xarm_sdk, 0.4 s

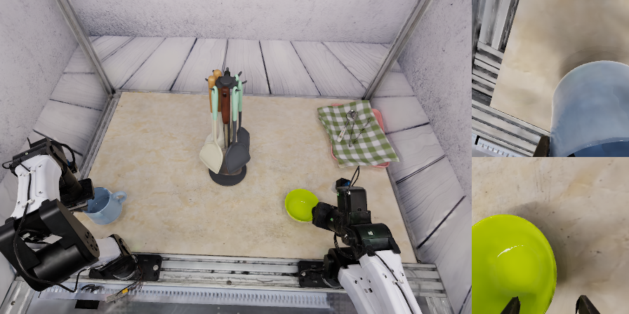R 166 -277 76, 56 10 -82, -17 -96 -23, 41. L 142 439 104, -6 10 -99, 44 -89 -12, 6. Camera -142 -11 825, 56 1 -83, 3 -100 2
right.set_servo_cartesian([166.5, -277.3, 75.8, -164.5, -31.3, -18.2])
right.set_gripper_position(394)
left.set_servo_cartesian([142.0, 439.1, 104.4, -173.3, 0.8, 26.3])
left.set_gripper_position(59)

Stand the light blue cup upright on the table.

right.set_servo_cartesian([161.9, -256.6, 94.8, -164.4, -34.0, -6.1])
right.set_gripper_position(397)
left.set_servo_cartesian([144.2, 393.0, 109.9, -173.6, 2.2, 26.6])
left.set_gripper_position(0)
